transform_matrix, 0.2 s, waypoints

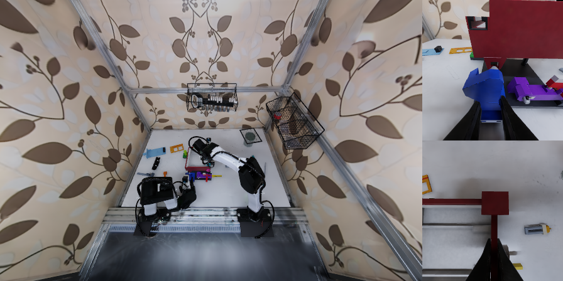R 348 -33 139, 51 -4 -86, -3 -100 3, 8. L 216 106 42, 97 -3 -24, -2 -100 5, 30. Camera -140 -64 896, 64 2 -77, 1 -100 -2
right matrix: 0.857 -0.035 0.515 0.348 -0.017 -0.999 -0.040 -0.033 0.516 0.025 -0.856 0.139; gripper: 0.008
left matrix: 0.240 -0.021 0.970 0.216 0.041 -0.999 -0.032 0.106 0.970 0.048 -0.239 0.042; gripper: 0.030

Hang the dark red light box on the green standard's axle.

right matrix: 0.861 -0.030 0.508 0.348 -0.009 -0.999 -0.043 -0.033 0.509 0.032 -0.860 0.139; gripper: 0.000
left matrix: 0.247 -0.034 0.968 0.219 0.048 -0.998 -0.047 0.105 0.968 0.058 -0.245 0.042; gripper: 0.000
